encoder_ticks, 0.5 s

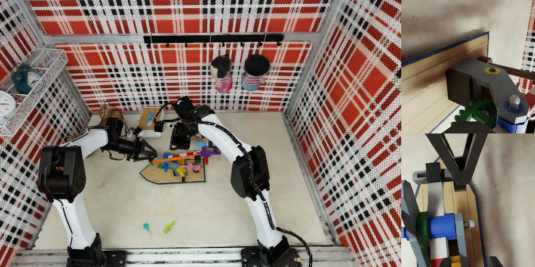R joints 35 127 123 -62 -25 -47, 391 48 179, 8 56 -83, 100 -7 5, 28. L joints -2 115 81 -48 56 -9, 391 149 114, 4 -83 -56, 1 -56 83, 40. Camera -133 -64 879, 64 0 -77, -1 -100 -1
2447,3491,3453,1341,1767,1510,28,2024,3352,2972,1504,2681,1947,40

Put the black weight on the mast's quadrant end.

2447,3491,3453,1341,1767,1510,29,2024,3334,2944,1524,2679,1934,0
